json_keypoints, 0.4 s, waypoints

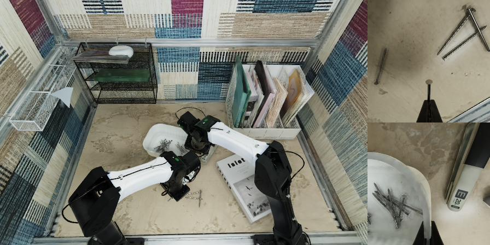R 362 -4 99, 27 4 -96, -34 -93 -13, 5. L 177 89 66, -1 1 -100, -76 -65 0, 2. Camera -112 62 886, 62 -2 -78, -2 -100 0
{"right": {"points": [330.2, -8.6, 214.2, 366.7, 7.2, 100.3, 358.2, -15.7, 97.1]}, "left": {"points": [178.4, 87.9, 186.5, 169.0, 82.0, 66.5, 185.7, 96.4, 66.5]}}

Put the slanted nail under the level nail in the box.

{"right": {"points": [330.3, -8.8, 214.2, 365.9, 5.0, 100.0, 359.0, -13.6, 97.4]}, "left": {"points": [180.1, 107.5, 281.5, 186.8, 81.9, 164.0, 196.3, 99.4, 162.4]}}
